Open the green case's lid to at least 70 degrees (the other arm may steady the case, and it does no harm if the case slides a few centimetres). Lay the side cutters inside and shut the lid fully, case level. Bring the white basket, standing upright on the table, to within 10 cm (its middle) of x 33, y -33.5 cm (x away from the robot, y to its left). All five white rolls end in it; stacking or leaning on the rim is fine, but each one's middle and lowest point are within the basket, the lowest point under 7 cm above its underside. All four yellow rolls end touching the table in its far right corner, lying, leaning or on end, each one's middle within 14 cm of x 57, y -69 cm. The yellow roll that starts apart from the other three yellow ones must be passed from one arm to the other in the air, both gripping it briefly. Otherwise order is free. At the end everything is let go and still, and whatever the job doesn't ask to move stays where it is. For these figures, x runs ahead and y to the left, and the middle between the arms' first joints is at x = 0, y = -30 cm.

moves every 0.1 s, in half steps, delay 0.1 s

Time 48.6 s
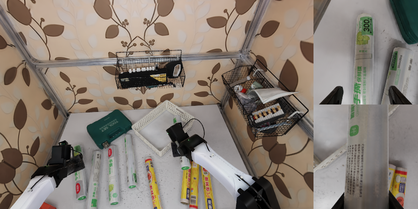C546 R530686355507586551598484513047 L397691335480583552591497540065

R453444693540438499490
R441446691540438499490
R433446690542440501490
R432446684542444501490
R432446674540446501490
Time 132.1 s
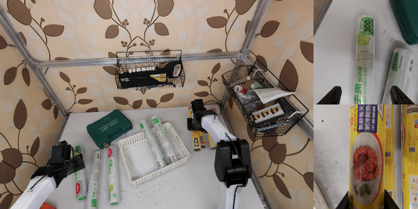C546 R552697392503590544600499496040 L397691335479583552591498541069

R499578570492498499490
R502588530490498499490
R501584512492498499490
R501566508
R501556508
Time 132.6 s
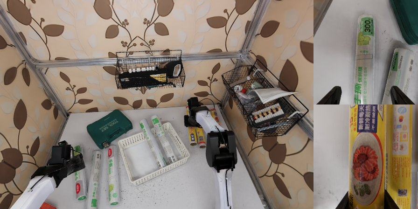C546 R551709403503591541600498496040 L397691335479583552591498541069

R504548504
R502544500
R504536500
R504530500
R504530498
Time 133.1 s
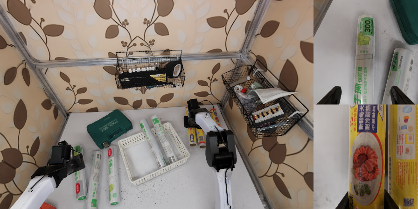C546 R551712404503590543600498497040 L397691335479583552591498541069

R504532496
R502528494
R500520494
R500506498
hold
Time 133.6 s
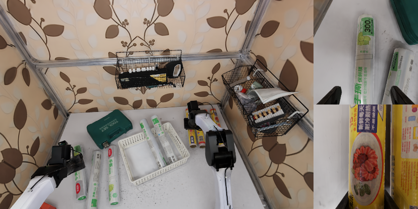C546 R552716404503591541600498497040 L397691335479583552591498541069

R500496502
hold
hold
hold
R500498500500500500514
R500498500500500500511
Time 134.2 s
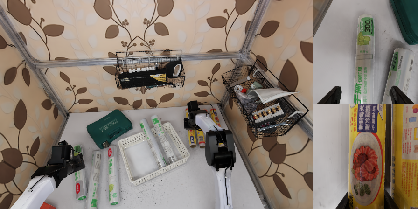C546 R552716404503591541600498497040 L397691335479583552591498541069

R500498500500500500508
hold
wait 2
R499470486
R498440472
R496398446500500502500
